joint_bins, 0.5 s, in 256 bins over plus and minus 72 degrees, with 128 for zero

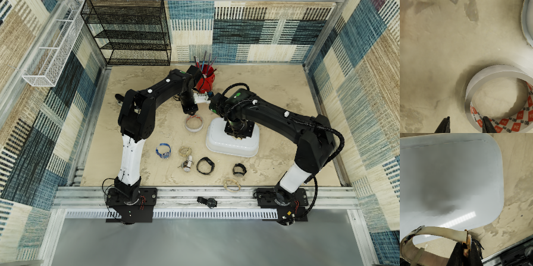R joints 48 95 80 -81 17 67, 219 -140 136, 12 -28 -95, -33 -91 23, 8. L joints -30 124 102 -60 3 45, 387 70 58, 8 -12 -99, -97 -26 -5, 30. Camera -180 25 892, 47 0 -88, 0 -100 0

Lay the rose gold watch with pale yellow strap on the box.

110 129 127 134 128 115 0 128 128 128 128 128 128 83
